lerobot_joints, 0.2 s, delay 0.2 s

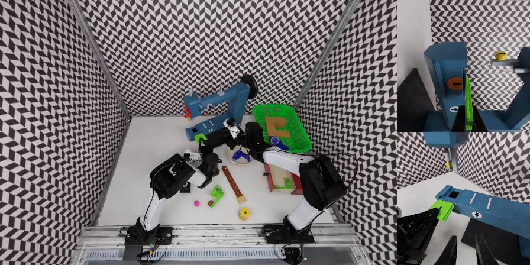R joints 24 97 57 20 -26 -10, 419 -39 196, 59 74 -33, 78 -63 0, 26. L joints -49 121 54 70 -65 -88, 412 64 155, 96 28 1, -1 0 100, 6. Camera -120 72 884, 63 1 -78, -1 -100 -2
{"right_j1.pos": 24.0, "right_j2.pos": 96.8, "right_j3.pos": 57.2, "right_j4.pos": 19.6, "right_j5.pos": -25.9, "right_j6.pos": -9.6, "right_grip.pos": 28, "left_j1.pos": -49.1, "left_j2.pos": 121.2, "left_j3.pos": 53.8, "left_j4.pos": 70.2, "left_j5.pos": -64.8, "left_j6.pos": -87.6, "left_grip.pos": 6}

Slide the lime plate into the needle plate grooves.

{"right_j1.pos": 24.0, "right_j2.pos": 96.9, "right_j3.pos": 57.2, "right_j4.pos": 19.6, "right_j5.pos": -25.9, "right_j6.pos": -9.6, "right_grip.pos": 27, "left_j1.pos": -47.9, "left_j2.pos": 121.4, "left_j3.pos": 52.9, "left_j4.pos": 72.5, "left_j5.pos": -62.4, "left_j6.pos": -86.3, "left_grip.pos": 0}
